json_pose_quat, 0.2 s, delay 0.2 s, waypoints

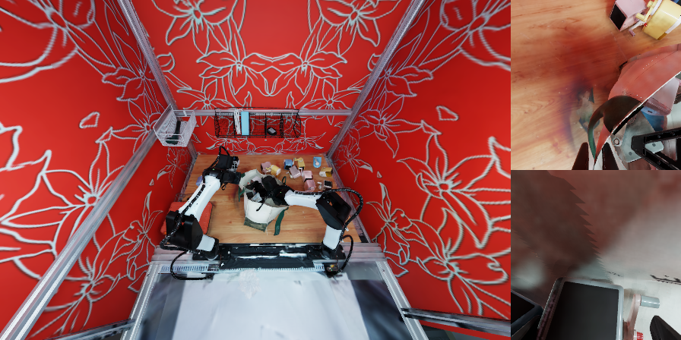R 312 102 108, 36 76 -54, 37 42 83, 85. L 354 180 198, 51 -29 -81, -32 -94 13, 10. Camera -149 80 879, 64 -1 -77, -1 -100 1
{"right": {"position": [0.312, 0.102, 0.108], "rotation": [0.070, 0.260, 0.838, 0.474], "gripper": 0.085}, "left": {"position": [0.354, 0.180, 0.198], "rotation": [0.112, 0.942, -0.134, 0.288], "gripper": 0.010}}

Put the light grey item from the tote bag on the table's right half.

{"right": {"position": [0.311, 0.101, 0.100], "rotation": [0.068, 0.267, 0.842, 0.464], "gripper": 0.045}, "left": {"position": [0.354, 0.181, 0.198], "rotation": [0.117, 0.941, -0.137, 0.286], "gripper": 0.000}}
